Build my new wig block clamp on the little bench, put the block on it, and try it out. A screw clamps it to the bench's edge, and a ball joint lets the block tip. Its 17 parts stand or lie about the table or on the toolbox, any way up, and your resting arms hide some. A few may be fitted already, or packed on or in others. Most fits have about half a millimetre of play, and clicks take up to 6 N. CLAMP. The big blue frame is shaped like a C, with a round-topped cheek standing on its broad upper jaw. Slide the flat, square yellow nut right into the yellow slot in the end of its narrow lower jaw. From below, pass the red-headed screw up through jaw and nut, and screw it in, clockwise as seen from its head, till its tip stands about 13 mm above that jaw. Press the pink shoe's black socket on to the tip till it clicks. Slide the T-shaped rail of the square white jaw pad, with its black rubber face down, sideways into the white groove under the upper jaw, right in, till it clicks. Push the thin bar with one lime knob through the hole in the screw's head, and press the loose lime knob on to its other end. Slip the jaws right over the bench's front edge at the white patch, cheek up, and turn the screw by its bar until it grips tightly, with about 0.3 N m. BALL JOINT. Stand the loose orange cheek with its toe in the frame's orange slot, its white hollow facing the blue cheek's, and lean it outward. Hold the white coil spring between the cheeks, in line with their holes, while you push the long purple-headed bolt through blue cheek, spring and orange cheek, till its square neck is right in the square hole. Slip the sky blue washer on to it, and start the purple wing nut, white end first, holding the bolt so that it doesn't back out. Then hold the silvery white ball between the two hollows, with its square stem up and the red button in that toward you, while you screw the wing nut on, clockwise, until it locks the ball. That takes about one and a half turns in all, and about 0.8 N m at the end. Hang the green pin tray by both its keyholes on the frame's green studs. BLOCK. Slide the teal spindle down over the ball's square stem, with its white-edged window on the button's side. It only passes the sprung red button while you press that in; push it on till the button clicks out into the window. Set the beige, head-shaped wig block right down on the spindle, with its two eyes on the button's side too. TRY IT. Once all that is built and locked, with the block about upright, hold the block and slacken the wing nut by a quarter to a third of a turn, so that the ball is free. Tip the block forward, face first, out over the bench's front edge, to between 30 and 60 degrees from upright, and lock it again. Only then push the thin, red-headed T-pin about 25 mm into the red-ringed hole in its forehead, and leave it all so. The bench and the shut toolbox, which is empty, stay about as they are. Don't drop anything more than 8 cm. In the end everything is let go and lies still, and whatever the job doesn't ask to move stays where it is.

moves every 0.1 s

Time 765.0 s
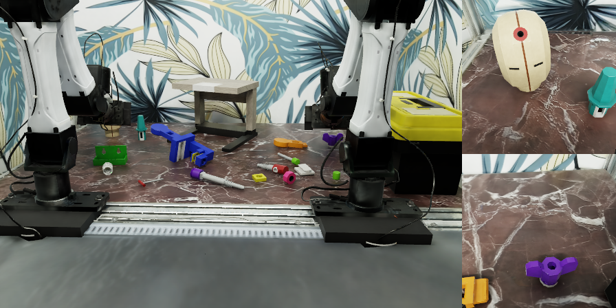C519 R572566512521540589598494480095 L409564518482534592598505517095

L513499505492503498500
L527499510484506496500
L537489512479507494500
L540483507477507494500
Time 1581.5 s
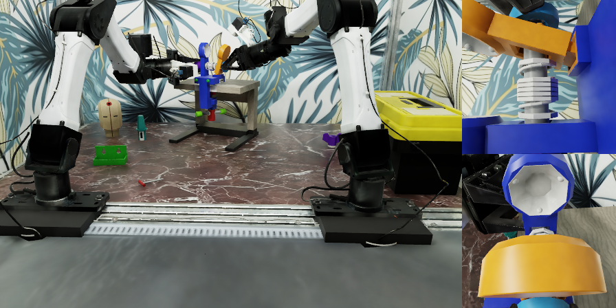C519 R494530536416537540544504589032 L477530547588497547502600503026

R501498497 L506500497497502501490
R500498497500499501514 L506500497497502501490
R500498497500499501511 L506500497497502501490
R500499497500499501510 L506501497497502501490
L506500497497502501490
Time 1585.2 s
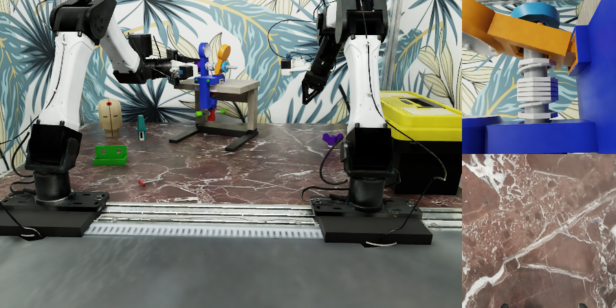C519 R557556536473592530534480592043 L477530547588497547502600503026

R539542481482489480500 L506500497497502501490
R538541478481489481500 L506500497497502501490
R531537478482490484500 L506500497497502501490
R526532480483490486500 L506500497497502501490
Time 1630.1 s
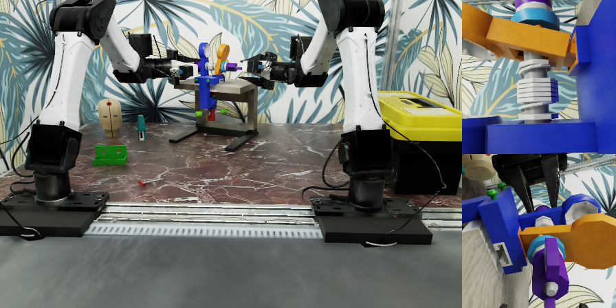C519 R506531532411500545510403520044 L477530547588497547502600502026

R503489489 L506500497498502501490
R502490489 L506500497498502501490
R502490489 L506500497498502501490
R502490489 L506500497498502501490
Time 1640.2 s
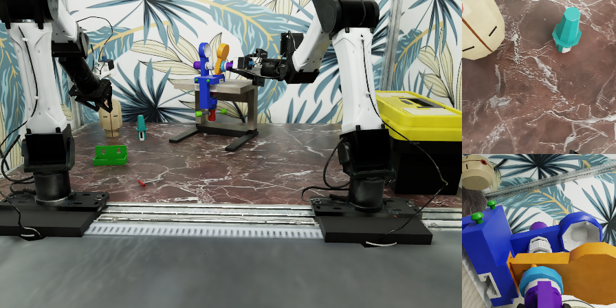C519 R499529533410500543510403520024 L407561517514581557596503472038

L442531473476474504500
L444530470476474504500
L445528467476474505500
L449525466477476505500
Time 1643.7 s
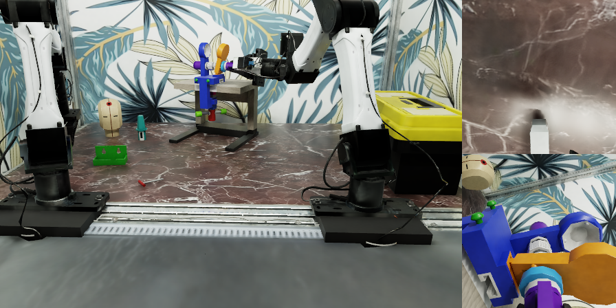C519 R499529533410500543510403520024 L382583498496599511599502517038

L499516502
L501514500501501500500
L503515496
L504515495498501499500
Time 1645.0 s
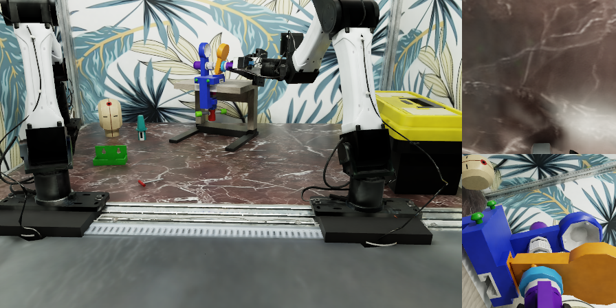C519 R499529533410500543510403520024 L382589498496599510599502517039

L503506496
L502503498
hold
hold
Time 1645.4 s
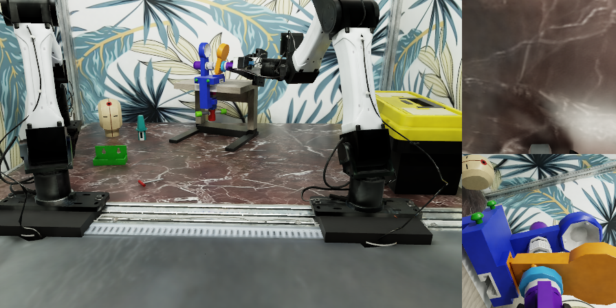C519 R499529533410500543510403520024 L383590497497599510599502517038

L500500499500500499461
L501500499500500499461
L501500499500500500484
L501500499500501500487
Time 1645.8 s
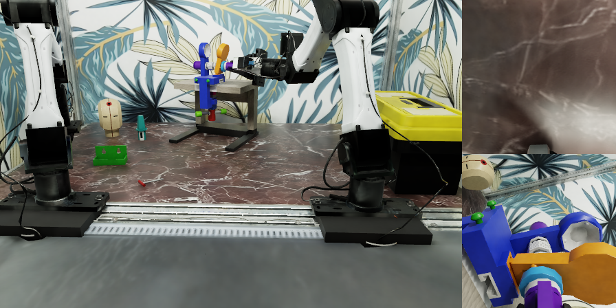C519 R499529533410500543510403520024 L383590497497599510599502517014

L500500499500500500487
L500500499500500500487
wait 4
L502490498499501500490
L504479498
L507467507503503502490
L509454520510504504490
L512445539519507507490
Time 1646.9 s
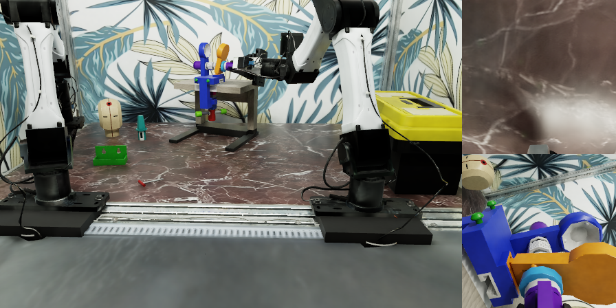C519 R499529533410500543510403520024 L385587496497600508599501514014

L515442550525508509490
L521442553527508509490
L524442553529508509490
L526438552530507507490
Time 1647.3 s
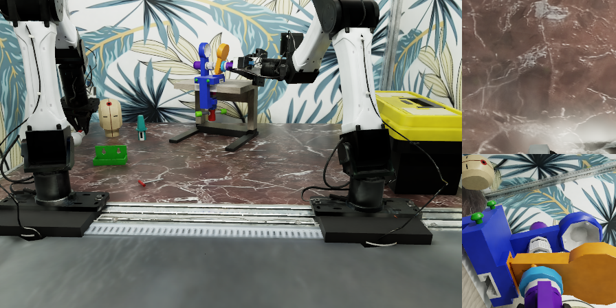C519 R499529533410500543510403520024 L395573508493595531600507501014

L527433551532506506490
L530430546533506505490
L533427543533506504490
L537423538534506502490
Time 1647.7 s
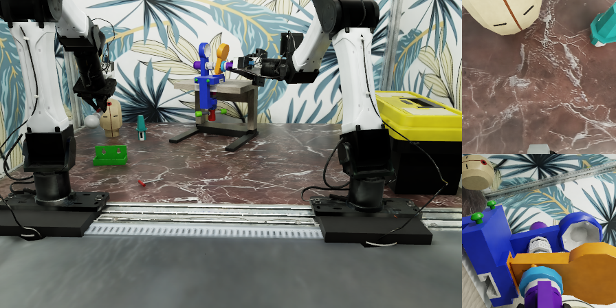C519 R499529533410500543510403520024 L407558519494584554599512493014

L538422533533506500490
L539420529534506498490
L540419526534506497490
L527435521527503497490
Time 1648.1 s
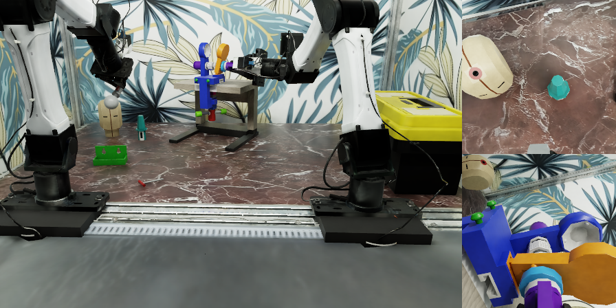C519 R499529533410500543510403520024 L421542525501568574598514486014

L528436523527503496490
L533434526528503494490
L542424529531505493490
L533432524527504493490
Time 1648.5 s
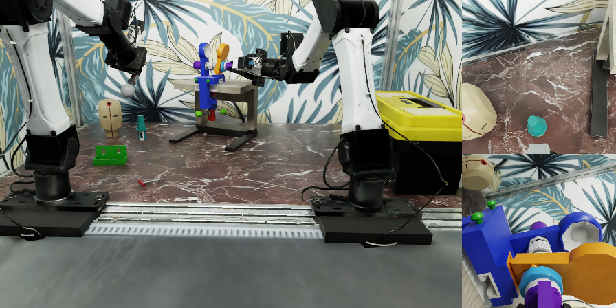C519 R499529533410500543510403520024 L433532529509555583597514480014

L534426526529504492490
L538421526530504490490
L530429523526503491490
L537424520528505489490
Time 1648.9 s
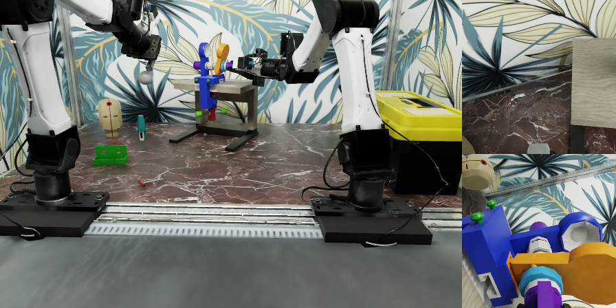C519 R499529533410500543510403520024 L444522534517540590596513476014

L539420516529505488490
L530429514525503489490
L537423510527505487490
L539417505528505485490
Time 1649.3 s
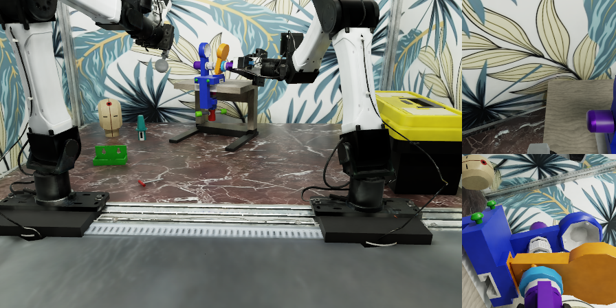C519 R499529533410500543510403520024 L455511536526525593595511471014

L529426505525503487490
L534421501526505485490
L536418495527506483490
L526427496524504485490
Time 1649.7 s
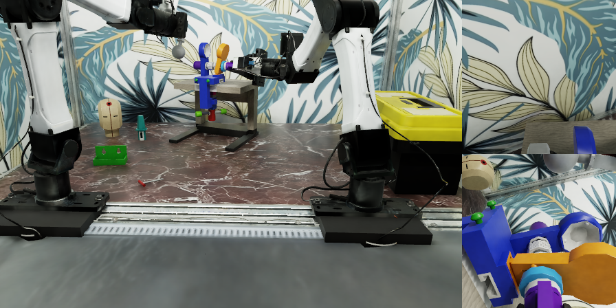C519 R499529533410500543510403520024 L467500536534508594594508466014

L531423490525505483490
L531422488525506482490
L522430491522504484490
L525430487522505483490
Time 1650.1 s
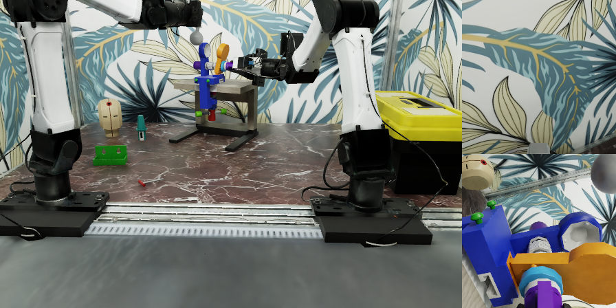C519 R499529533410500543510403520024 L479490533541492591591505460014

L521444496520504484490
L521454504519503484490
L515469510514502487490
L508477512511501490490
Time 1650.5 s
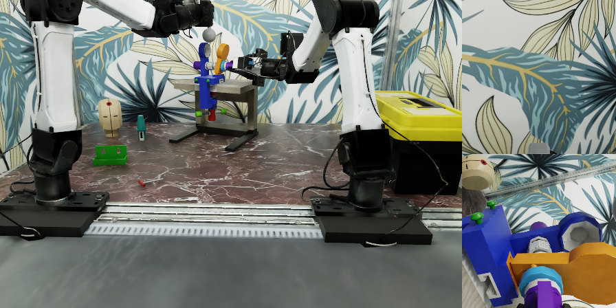C519 R499529533410500543510403520024 L486489536543483589590503457014

L502474509510500491490
L499466504511500491490
L499464502511500491490
L498466502510500491490
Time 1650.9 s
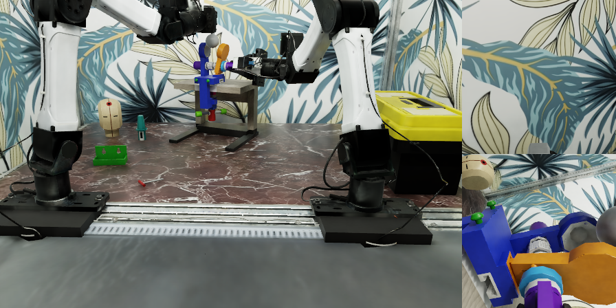C519 R499529533410500543510403520024 L488492539543483589590502457014

L499469503510500492490
L499472504509500492490
L499472504509500492490
L498471504508500492490
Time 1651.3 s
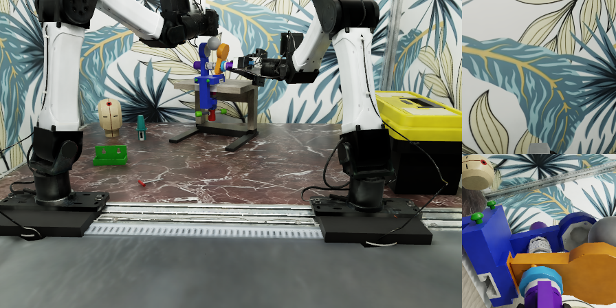C519 R499529533410500543510403520024 L488494540542482589590502457014

L498470504509500492490
L497469502508500493490
L497468501509500493490
L497467500508500493490
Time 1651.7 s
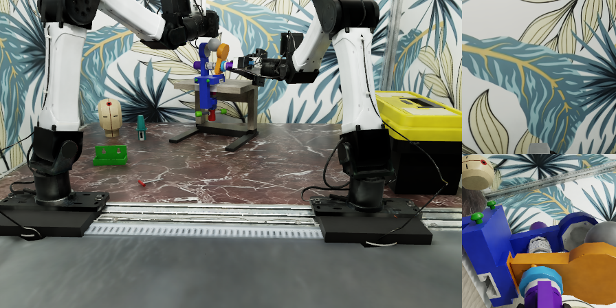C519 R499529533410500543510403520024 L489495541542482589591502458014

L497466499508500493490
L497467499508500493490
L497467499508500493490
L496471499508500494490
L497481499505500495490
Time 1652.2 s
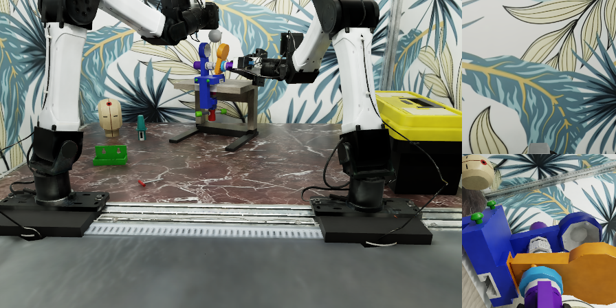C519 R499529533410500543510403520024 L488487541541475588591500458014

L498492500503500498490
hold
L501502501
L501503501
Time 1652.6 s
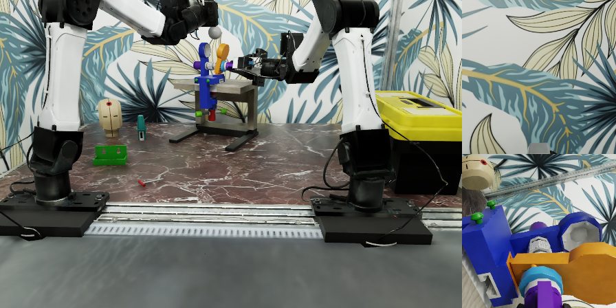C519 R499529533410500543510403520024 L488486541540472587591499458014

L501502500
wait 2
L500505500
L500509500499501500490
L500514500
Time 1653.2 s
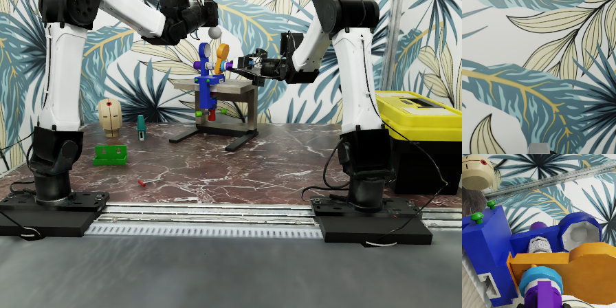C519 R499529533410500543510403520024 L488486541540472587591499458014

L500520500498501501490
L500524500497501501490
L501526501497501501490
L501523501497500501490
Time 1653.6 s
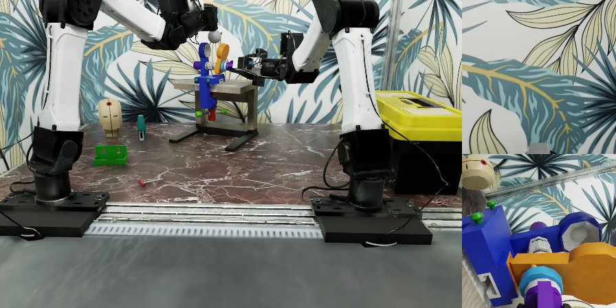C519 R499529533410500543510403520024 L487489541541472587590499457014

L501521500
L500518500
L500518500
L500519500
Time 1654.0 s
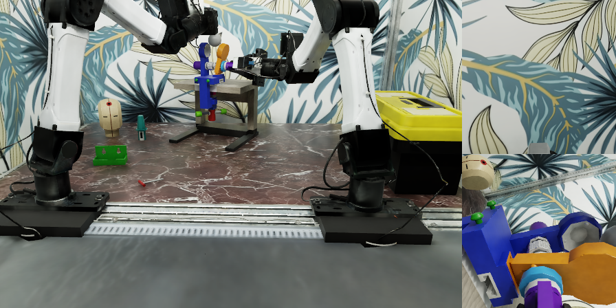C519 R499529533410500543510403520024 L488491541541472587590499457014

L500520500497500501490
L500518500497500501490
L500514500497500501490
L500512500
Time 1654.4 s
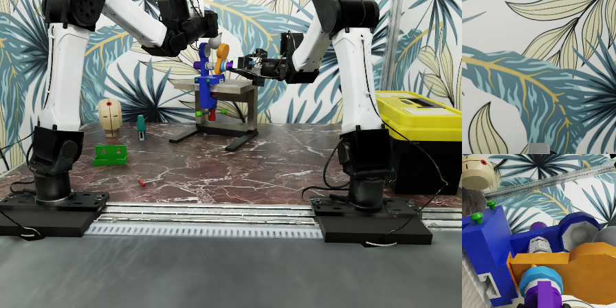C519 R499529533410500543510403520024 L488493542541473587590499457014

L500512499
L500512499
L500511500
L500506500
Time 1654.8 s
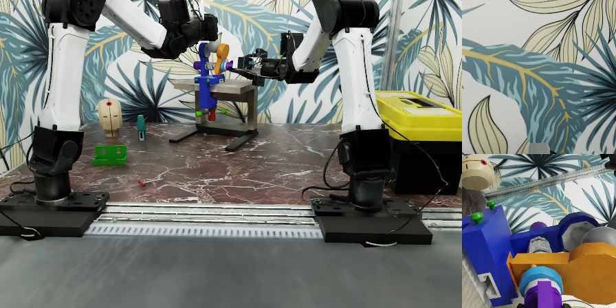C519 R499529533410500543510403520024 L488496541541475588590499457014

L500502500
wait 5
L498501500501500500490
L497501500502500500490
L496503501
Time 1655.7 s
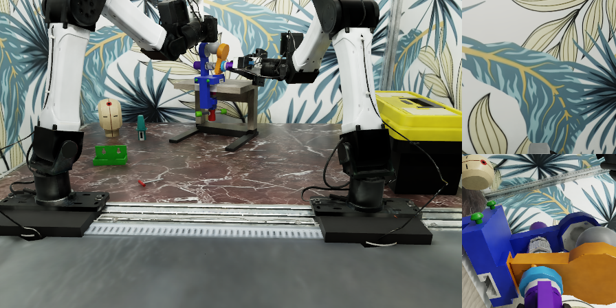C519 R499529533410500543510403520024 L487497541541475588590498457014

L495504502
L495504502
L496504502
L497503502
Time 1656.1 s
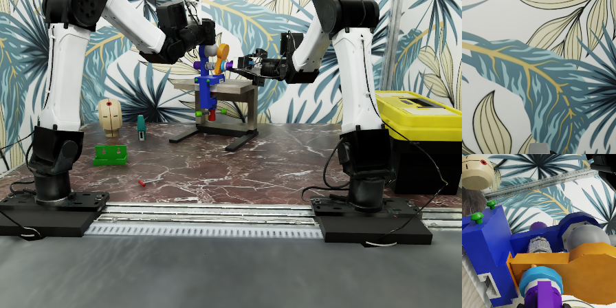C519 R499529533410500543510403520024 L486498542540474588591498458014

L497502502
L496501503
L495501503
L497500502
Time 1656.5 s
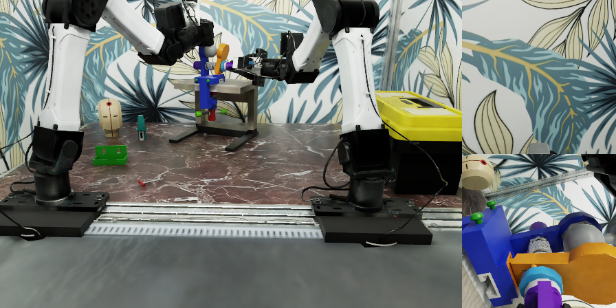C519 R499529533410500543510403520024 L484499543540474588591499458014

L498500501
L498500501
L498500502
L498500502
L498500502
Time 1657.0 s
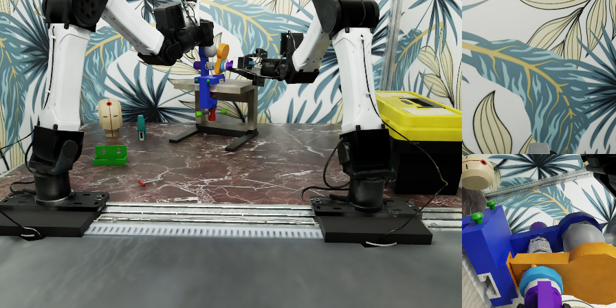C519 R499529533410500543510403520024 L484499543541474587590499457014

L498500501
L498500501
L498500501
L498500501
